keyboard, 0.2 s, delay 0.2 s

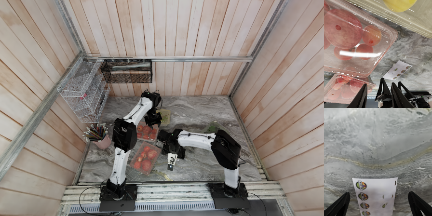R 68 869 324, 0 100 0, -97 0 23, 91. L -44 771 473, 15 97 -19, 95 -9 29, 36. Camera 901, 0 77 64, 100 0 0

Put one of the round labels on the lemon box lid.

R> d1 f7 L> x1
